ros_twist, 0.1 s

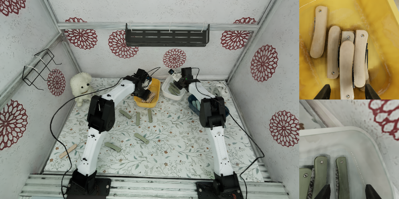R 679 -174 66, 78 14 -61, 54 -64 55, 49. L 523 65 63, 38 -22 -90, -50 -86 0, 46. Camera -102 6 792, 63 3 -77, 3 -100 -1

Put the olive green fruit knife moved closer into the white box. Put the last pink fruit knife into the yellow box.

right_twist: {linear: {x: -0.111, y: 0.052, z: 0.075}, angular: {x: 0.04, y: 0.11, z: 0.01}}
right_gripper: {position: 0.048}
left_twist: {linear: {x: -0.110, y: 0.090, z: 0.059}, angular: {x: 0.04, y: 0.01, z: -0.11}}
left_gripper: {position: 0.047}
